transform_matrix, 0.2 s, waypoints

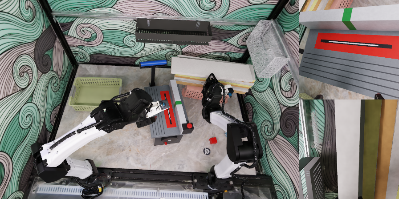R 497 -295 238, 97 -23 -5, -4 3 -100, 15. L 220 19 338, 50 -49 -71, -86 -35 -36, 50. Camera -122 28 1000, 51 0 -86, 4 -100 2
right matrix: -0.227 -0.041 0.973 0.497 -0.974 0.032 -0.226 -0.295 -0.022 -0.999 -0.048 0.238; gripper: 0.015
left matrix: 0.073 -0.862 0.502 0.220 -0.797 -0.353 -0.490 0.019 0.599 -0.364 -0.713 0.338; gripper: 0.050

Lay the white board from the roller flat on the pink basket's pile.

right matrix: -0.296 0.024 0.955 0.498 -0.955 0.024 -0.297 -0.315 -0.030 -0.999 0.016 0.245; gripper: 0.000
